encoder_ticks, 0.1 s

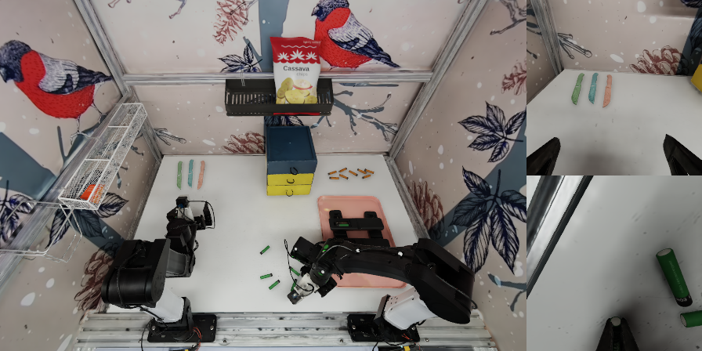R joints 56 87 42 -44 -3 -70, 120 -108 13, -5 6 -100, 81 58 -1, 9. L joints 2 89 13 67 -2 -2, 371 318 120, 98 6 -18, 7 -100 2, 95. Camera -116 53 880, 64 1 -77, 0 -100 -1
2687,3042,2531,1551,2012,1248,9,2068,3061,2193,2809,2028,2023,95

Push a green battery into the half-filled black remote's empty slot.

2684,3013,2564,1490,2011,1252,0,2068,3061,2193,2809,2028,2023,95
